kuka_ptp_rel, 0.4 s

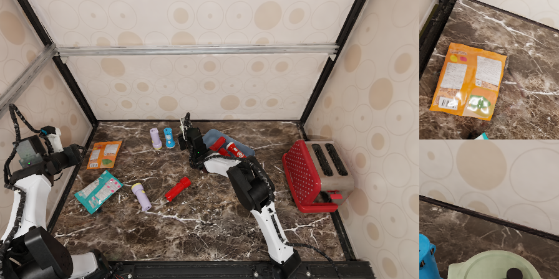R joints 38 132 93 23 15 2, 551 46 137, 90 34 -27, 36 -93 4, 36. L joints 27 75 63 -27 22 0, 367 434 234, 81 2 -59, 19 -95 24, 59. Camera -125 -51 885, 64 -1 -77, -2 -100 0

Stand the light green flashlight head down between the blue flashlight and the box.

R: PTP_REL {A1 -0.11, A2 1.63, A3 0.13, A4 2.03, A5 -0.22, A6 -0.15}
R: GRIP(22.8)
L: GRIP(59.4)
